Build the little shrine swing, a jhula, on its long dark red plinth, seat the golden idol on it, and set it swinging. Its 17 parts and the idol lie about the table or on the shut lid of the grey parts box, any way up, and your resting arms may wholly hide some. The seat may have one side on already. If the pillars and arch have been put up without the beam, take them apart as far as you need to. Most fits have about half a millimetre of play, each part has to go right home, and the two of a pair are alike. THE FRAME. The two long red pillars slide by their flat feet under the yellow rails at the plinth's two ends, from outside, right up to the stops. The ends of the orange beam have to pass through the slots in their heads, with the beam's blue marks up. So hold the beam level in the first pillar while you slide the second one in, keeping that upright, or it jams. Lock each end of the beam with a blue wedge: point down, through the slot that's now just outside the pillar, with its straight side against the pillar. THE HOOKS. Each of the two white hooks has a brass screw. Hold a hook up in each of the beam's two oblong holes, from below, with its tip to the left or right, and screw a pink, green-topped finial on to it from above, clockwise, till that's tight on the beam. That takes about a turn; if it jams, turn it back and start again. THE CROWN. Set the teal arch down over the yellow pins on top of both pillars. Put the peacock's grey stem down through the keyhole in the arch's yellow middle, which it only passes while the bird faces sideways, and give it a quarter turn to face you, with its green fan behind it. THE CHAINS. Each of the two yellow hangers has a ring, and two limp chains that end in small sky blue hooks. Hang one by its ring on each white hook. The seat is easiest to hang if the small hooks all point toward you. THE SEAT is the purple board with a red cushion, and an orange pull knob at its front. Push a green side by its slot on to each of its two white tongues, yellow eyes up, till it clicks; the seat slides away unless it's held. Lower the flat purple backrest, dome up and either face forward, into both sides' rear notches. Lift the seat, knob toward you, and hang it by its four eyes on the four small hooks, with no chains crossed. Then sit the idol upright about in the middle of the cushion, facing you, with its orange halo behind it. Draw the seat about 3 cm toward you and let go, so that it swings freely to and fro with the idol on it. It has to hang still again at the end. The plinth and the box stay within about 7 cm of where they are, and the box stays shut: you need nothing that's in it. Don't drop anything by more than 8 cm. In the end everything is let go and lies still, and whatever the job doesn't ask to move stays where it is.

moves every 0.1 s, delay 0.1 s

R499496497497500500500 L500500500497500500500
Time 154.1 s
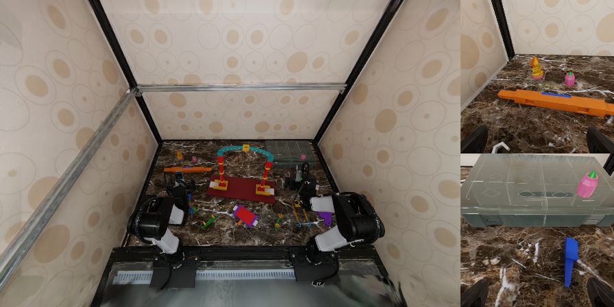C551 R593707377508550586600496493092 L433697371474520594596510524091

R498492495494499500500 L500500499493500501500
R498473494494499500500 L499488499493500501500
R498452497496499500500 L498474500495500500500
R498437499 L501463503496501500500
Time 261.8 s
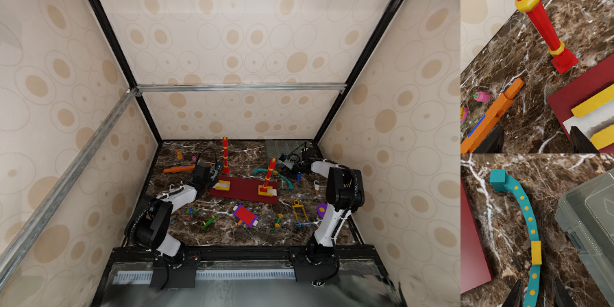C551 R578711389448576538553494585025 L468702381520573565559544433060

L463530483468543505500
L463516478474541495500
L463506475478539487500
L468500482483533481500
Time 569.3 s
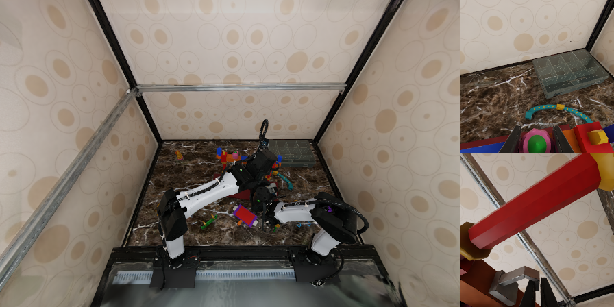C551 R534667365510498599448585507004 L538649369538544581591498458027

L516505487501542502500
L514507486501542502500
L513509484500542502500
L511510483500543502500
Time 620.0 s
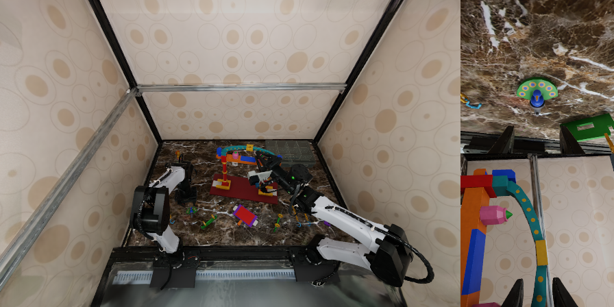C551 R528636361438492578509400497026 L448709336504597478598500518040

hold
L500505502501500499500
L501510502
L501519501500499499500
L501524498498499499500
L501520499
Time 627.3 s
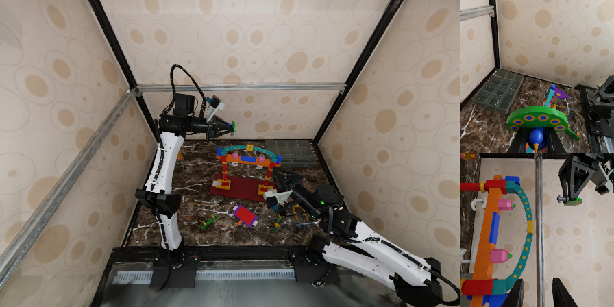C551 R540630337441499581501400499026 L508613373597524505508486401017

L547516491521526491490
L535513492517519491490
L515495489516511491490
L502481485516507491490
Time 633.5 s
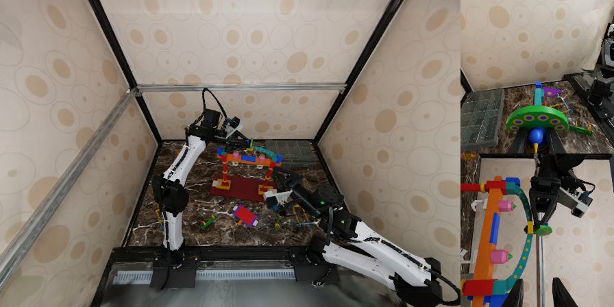C551 R540630337441499581501400499026 L522629369597517483482505402017

hold
hold
hold
hold
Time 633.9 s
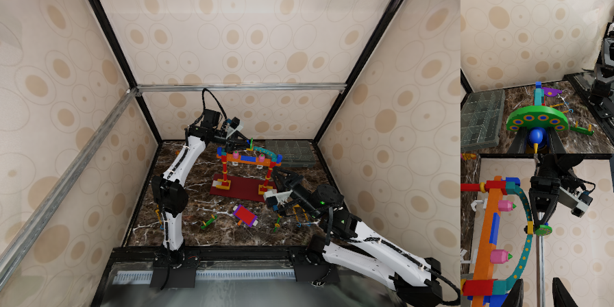C551 R540630337441499581501400499026 L521629369597517483482505402017

hold
hold
hold
hold
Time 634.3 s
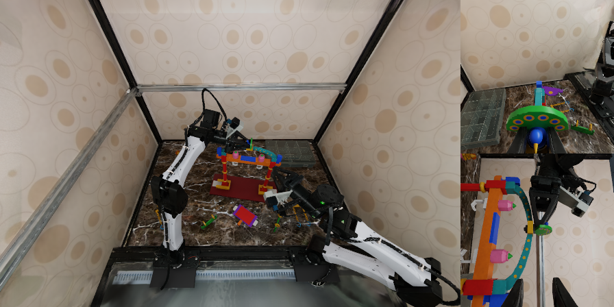C551 R540630337441499581501400499026 L521629369597518484483505402017

hold
hold
hold
L501498502501500499504
L501495504502499498500
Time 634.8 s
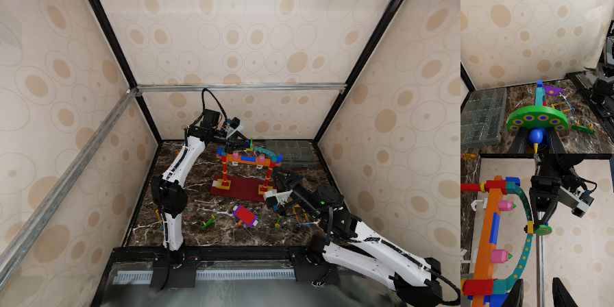C551 R540630337441499581501400499026 L521629369597518485483506402017

L502494506503495497500
L502492507504492497500
L501493507503487497500
L501493510502484498500
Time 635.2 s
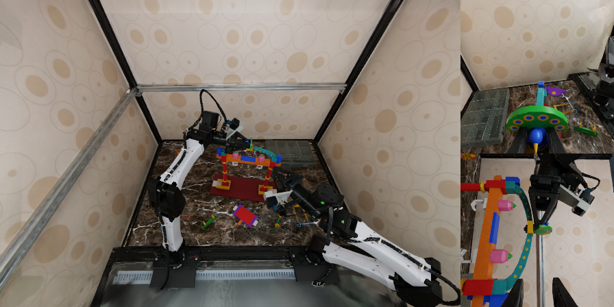C551 R540630337441499581501400499026 L521629369598517492491508401017

L501494511501482497500
L501494512500480498500
L500495513500478497500
L499496514500475497500
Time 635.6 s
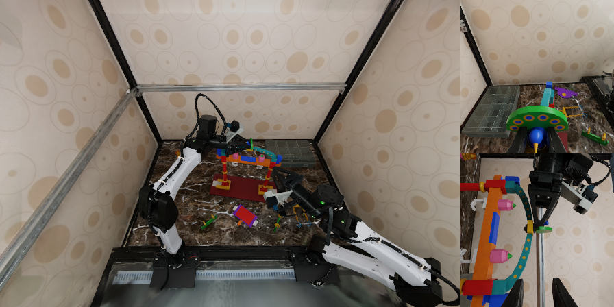C551 R540630337441499581501400499026 L521629368598517507505508400017

L498497515500473497500
L497498516499471497500
L496499516498470497500
L495500515498470498500
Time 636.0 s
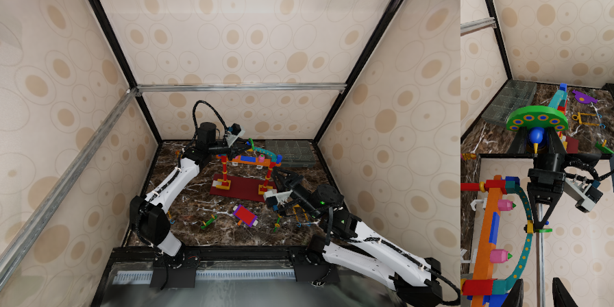C551 R540630337441499581501400499026 L521629368594516531530508405017

L494501515498469498500
L493501514498469498500
L491501514498469497500
L490502513498469497500
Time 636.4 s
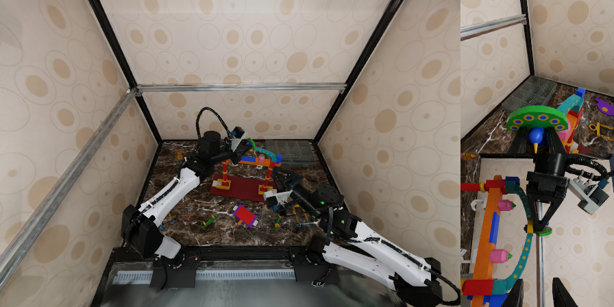C551 R540630337441499581501400499026 L521629368581516557556509418017

L490502513498469497500
L489502513497469497500
L489502512497469497500
L488502511498469497500
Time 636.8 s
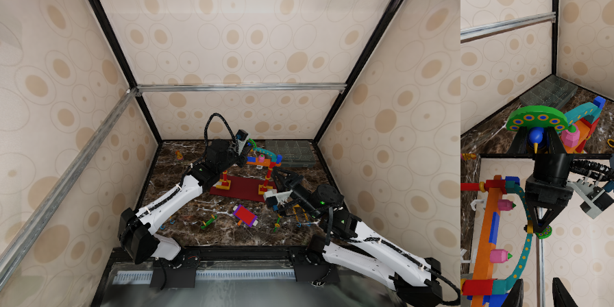C551 R540630337441499581501400499026 L521629368563516576576508435017

L488502509498469497500
L488501509498469497500
L488501510498469497500
L489501511498469498500
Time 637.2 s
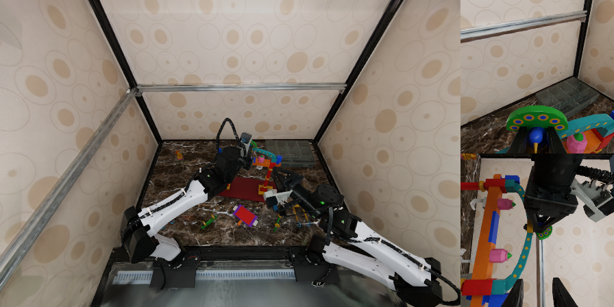C551 R540630337441499581501400499026 L521629367542515589590507457017

L491500510498470498500
L493500508499472499500
L495499507499479498500
L498499505499486498500
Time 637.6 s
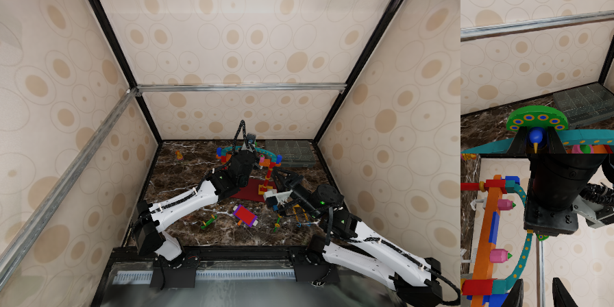C551 R540630337441499581501400499026 L521629367521515596597507477017

L501498505499492497500
L501498505499495498500
L501498505499496498500
L501498505499497498500
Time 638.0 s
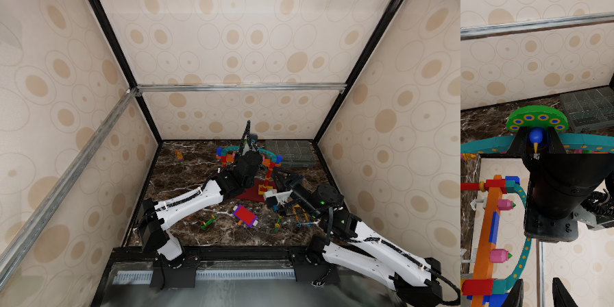C551 R540630337441499581501400499026 L521629367517516597598507482017

L501498505
L501498505
L501498505
L502498504
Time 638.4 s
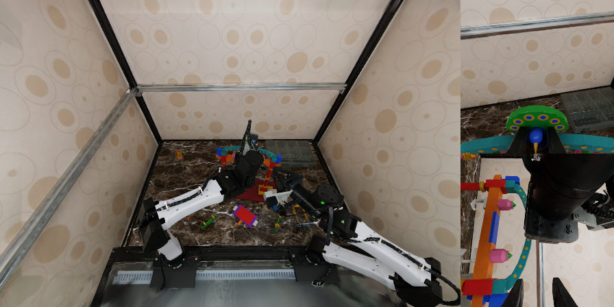C551 R540630337441499581501400499026 L521629368516516597598507483017

L502498502
L502498501
L502498501
L502498500
